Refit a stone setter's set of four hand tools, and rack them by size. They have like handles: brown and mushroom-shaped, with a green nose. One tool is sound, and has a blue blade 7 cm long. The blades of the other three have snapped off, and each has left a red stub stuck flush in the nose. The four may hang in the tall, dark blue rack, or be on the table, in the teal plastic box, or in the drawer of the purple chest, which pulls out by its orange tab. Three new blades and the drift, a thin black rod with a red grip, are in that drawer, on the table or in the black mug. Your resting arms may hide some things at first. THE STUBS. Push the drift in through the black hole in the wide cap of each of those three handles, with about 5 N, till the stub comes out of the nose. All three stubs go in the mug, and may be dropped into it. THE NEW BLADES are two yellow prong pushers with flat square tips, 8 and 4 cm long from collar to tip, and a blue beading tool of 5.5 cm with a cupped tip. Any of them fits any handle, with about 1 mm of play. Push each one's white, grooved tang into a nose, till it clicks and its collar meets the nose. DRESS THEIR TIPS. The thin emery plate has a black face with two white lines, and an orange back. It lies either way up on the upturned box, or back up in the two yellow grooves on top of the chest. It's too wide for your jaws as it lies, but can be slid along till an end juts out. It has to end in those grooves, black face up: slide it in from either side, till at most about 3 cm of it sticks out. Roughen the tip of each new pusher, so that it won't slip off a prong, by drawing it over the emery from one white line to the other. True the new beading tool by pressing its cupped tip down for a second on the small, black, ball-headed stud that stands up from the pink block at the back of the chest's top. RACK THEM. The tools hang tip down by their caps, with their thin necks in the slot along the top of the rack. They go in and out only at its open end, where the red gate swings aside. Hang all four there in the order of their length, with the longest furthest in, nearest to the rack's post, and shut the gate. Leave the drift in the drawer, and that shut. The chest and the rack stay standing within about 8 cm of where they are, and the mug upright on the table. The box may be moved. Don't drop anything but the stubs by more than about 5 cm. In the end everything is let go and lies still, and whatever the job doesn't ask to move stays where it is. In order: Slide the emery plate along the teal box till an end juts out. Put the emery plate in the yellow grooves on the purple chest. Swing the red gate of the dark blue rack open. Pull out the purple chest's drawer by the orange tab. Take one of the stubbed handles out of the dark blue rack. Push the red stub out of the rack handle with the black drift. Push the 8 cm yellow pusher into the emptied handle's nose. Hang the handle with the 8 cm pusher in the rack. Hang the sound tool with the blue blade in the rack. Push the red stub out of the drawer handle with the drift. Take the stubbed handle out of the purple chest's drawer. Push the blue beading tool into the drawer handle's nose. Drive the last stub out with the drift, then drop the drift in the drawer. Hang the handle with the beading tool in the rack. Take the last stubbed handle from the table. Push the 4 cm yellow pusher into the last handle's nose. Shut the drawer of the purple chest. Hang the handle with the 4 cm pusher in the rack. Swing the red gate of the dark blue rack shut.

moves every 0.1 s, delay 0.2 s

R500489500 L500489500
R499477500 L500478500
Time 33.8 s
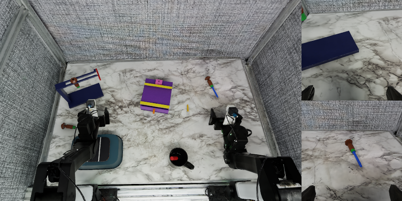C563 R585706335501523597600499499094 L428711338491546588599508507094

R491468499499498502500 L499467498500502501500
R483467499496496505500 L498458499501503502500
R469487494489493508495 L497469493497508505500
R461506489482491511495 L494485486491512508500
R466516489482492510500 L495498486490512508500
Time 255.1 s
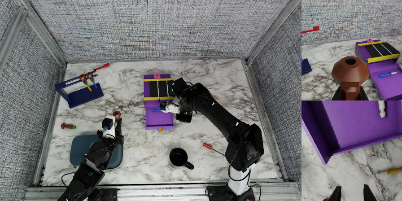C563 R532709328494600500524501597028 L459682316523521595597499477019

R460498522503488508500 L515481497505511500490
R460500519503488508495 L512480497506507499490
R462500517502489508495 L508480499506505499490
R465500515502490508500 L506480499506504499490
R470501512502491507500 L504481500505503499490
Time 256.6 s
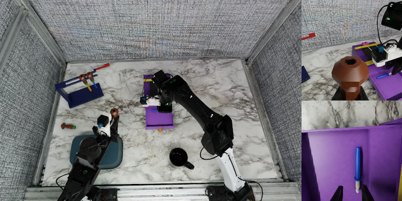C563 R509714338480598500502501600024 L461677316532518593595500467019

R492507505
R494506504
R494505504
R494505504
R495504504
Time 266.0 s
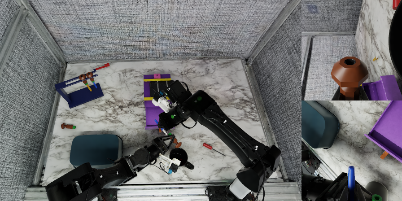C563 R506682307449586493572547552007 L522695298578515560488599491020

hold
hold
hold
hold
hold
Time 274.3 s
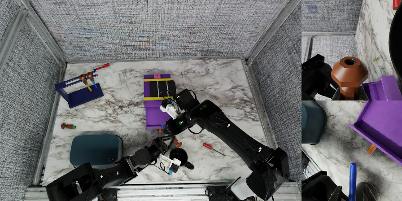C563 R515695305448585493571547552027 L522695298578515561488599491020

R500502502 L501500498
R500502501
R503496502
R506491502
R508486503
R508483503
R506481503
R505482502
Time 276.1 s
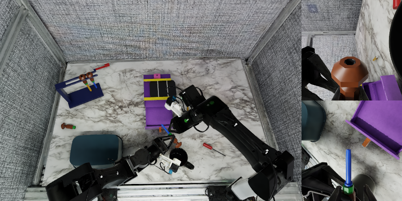C563 R520690306450586493572546551028 L522695298578515561488599491020

R499496500
hold
hold
hold
hold
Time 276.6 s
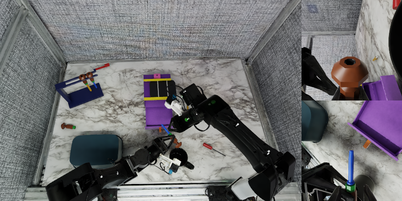C563 R520689306449586494571546553028 L522695298578515561488599491020

R501501516505501500500 L492492506496501497490
R503502531510501499500 L484483512492501494490
R504504545515502499500 L478476517488500491490
R502508540513501498500 L484484513489501493490
R502514543514501496500 L489492511487503495490
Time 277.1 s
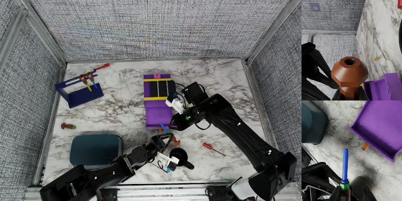C563 R521686311447585500571544555028 L517689301578512561495599487019

R502516547515501495500 L492494514485504495490
R503515555518502495500 L489487520484503493490
R503513546514502496500 L495483516489503493490
R503512547515502496500 L498485517489503492490
R503511550516502496500 L500490519487504492490
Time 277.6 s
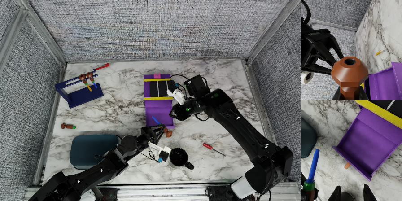C563 R522688326449584514572534560028 L510684308579515559503596472019

R503512556519502496500 L497489527485503491490
R503512546515502497500 L500492523488502493490
R502512547515502497500 L501494522487503493490
R502511551517502497500 L502496523486504492490
R503511558519503496500 L499494531485503491490
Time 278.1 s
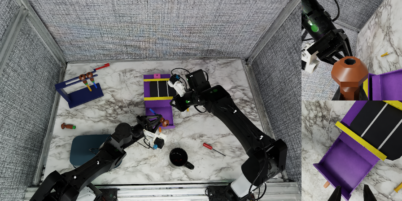C563 R523689339450582529573523564028 L509680316582514556512590459019

R503511548515503497500 L500495525488502493490
R503509549516503497500 L501494523488503493490
R503507551518503497500 L501494525487503492490
R503508558520503497500 L499494533485502491490
R503509548516503497500 L499496526488502493490
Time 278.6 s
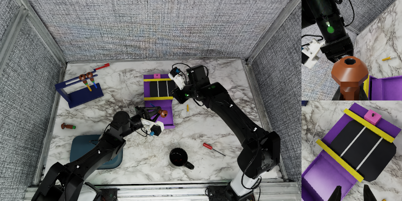C563 R525691354451576543574510566028 L507678326584514553521581446019

R501508534511503498500 L499495528486503492490
R500505521507502498500 L499494533484503490490
R499504515505502499500 L499495533485502491490
R499506513504502499500 L497495536483502490490
R499508512503503498500 L498496537481503489490
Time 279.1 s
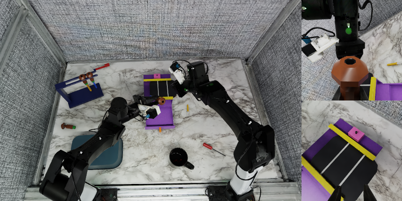C563 R525691363452571552575502566028 L505674339585512551530569434019

R500509511502503498500 L498497534483502491490
R500509509501502499500 L497497536482502490490
R500507506 L497498537481503489490
R499502503 L498499535483502491490
L498501538482502490490
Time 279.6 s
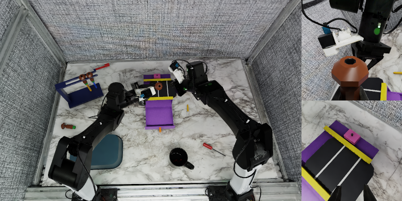C563 R525693366454571554576500565028 L503671352588509547537551422019

L499502539481502490490
L500502537483502491490
L502507539482501491490
L505511541482501491490
L508513546482502490490
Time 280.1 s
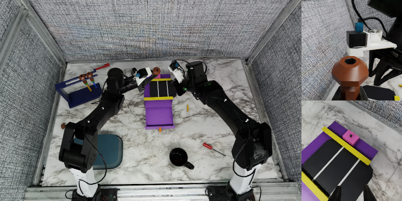C563 R525693366454570555576499565028 L503669366589506545541531414019

L509519547482501491490
L507521543483501492490
L507520537485500494490
L505518530488500495490
L502520520491500497490
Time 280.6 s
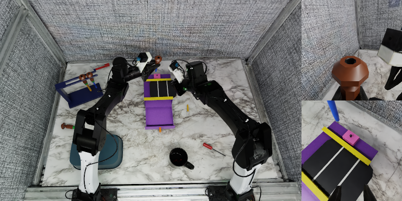C563 R525693366454570555576499565028 L507673383591503542542510410019

L500523512494500498490
L499525508496500500490
L499523507
L498521507
L498520507
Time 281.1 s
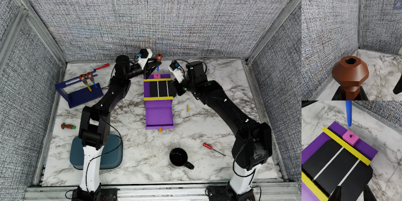C563 R525693366454570555576499565028 L508677386591503542542502409019

L498522506
L498523506
L498522506
L498520505
L497519505
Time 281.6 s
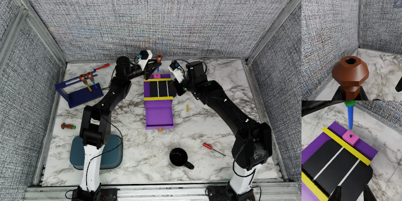C563 R525693366454570555576499565028 L508679387591503542541503409019

L497518505
L497518505
L497518505
L498517504
L498510503
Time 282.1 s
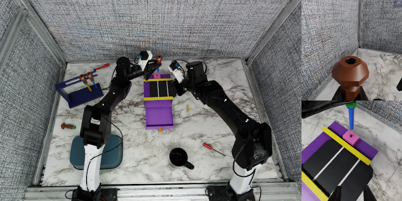C563 R525693366454570554576500565028 L508681387591503542541503409019

L499503501
L500497500
L500497500
L500498500
hold
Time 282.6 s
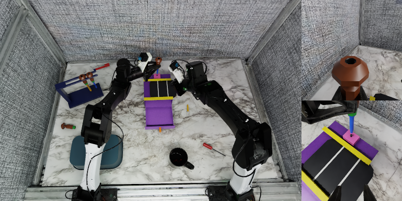C563 R525693366454570554576500565028 L508684388591504542542501409019

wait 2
L499500500
L499502500
L499504500
L498506500
L498507500
L498509500
L499508500
L500507500
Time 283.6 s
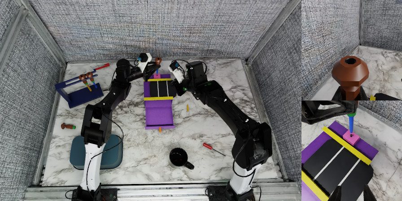C563 R525693366454570554576500565028 L507685388591503542542502409019

L500506500
L500506500
L500506500
L500504500
L500502500
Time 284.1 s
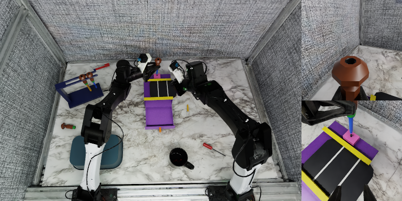C563 R525693366454570554576500565028 L507686388591503542542502409019

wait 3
L500501499
L501503499
L501502499
L501501499
L501502499
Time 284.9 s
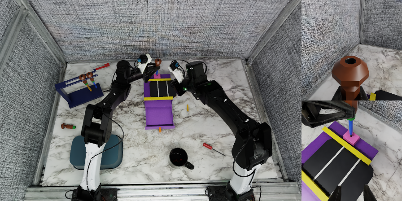C563 R525693366454570554576500565028 L507687388591503542542502409019

L501502499
L501504499
L501507499
L501510500
L501509500
